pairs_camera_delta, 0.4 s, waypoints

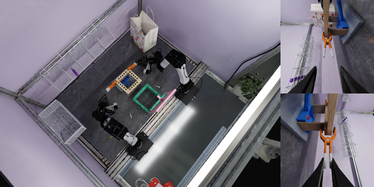R -30 -257 1508, -99 15 -4, 0 -27 -96, 17. L -273 25 1420, 15 -93 35, -1 35 94, 53. Camera 1498, 0 -27 -96

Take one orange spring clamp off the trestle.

R: position x=+35 y=-32 z=+14 rotation rx=-9.2 ry=+4.5 rz=+3.0 grip=-17 | L: position x=+0 y=+0 z=+0 rotation rx=-0.5 ry=+0.0 rz=-0.1 grip=+1
